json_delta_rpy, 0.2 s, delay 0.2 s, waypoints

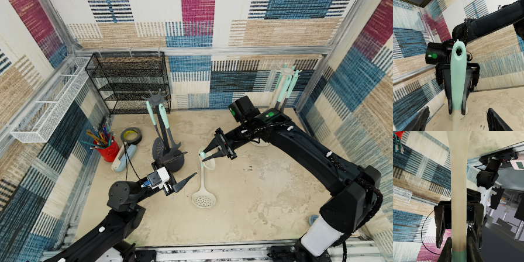R 252 27 298, -30 87 -39, -81 -45 -37, 15. L 213 81 315, 34 -89 31, -82 -44 -37, 64. Camera -47 57 795, 63 -1 -78, -3 -100 -1

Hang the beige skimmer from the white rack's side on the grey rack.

{"right": {"position": {"x": 0.5, "y": 0.3, "z": 0.8}, "rotation": {"roll": -0.4, "pitch": 0.5, "yaw": 0.3}, "grip": 0.00}, "left": {"position": {"x": -0.1, "y": -5.0, "z": 15.0}, "rotation": {"roll": -3.0, "pitch": -4.5, "yaw": 0.1}, "grip": 0.70}}
